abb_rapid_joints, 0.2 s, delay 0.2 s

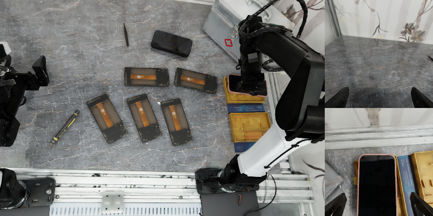R joints -7 107 75 -58 31 91, 323 -428 77, -8 -52 -85, -99 14 1, 93. L joints 1 93 12 68 4 -5, 366 294 98, 97 -7 -23, -5 -99 10, 94. Camera -8 10 707, 34 -17 -93, -6 -99 15
T_ROB_R: MoveAbsJ [-7.1,107.1,74.7,-57.9,31.2,91.2], vmax, fine, tool0;
T_ROB_R: g_MoveTo 93.2;
T_ROB_L: MoveAbsJ [1.2,92.6,11.9,67.6,3.7,-5.0], vmax, fine, tool0;
T_ROB_L: g_MoveTo 93.6;

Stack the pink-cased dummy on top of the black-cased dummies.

T_ROB_R: MoveAbsJ [-7.1,108.6,71.0,-51.9,31.1,90.7], vmax, fine, tool0;
T_ROB_R: g_MoveTo 93.6;
